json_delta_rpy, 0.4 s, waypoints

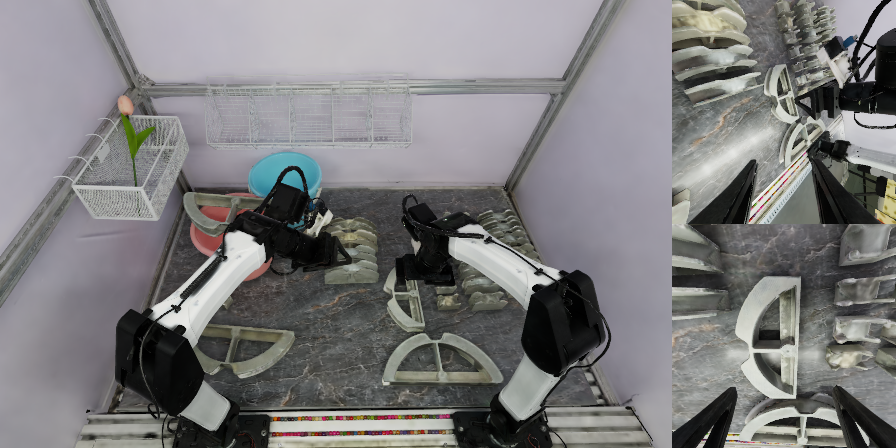R 310 -154 107, 10 4 -99, -1 -100 -4, 90. L 297 51 224, 14 -69 -71, -25 -72 65, 53. Camera -122 62 864, 64 -1 -77, -1 -100 0

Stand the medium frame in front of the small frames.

{"right": {"position": {"x": 0.5, "y": 15.2, "z": -11.8}, "rotation": {"roll": -1.6, "pitch": 4.8, "yaw": -0.5}, "grip": 1.00}, "left": {"position": {"x": 0.0, "y": 0.0, "z": 0.1}, "rotation": {"roll": 0.1, "pitch": 0.1, "yaw": -0.2}}}
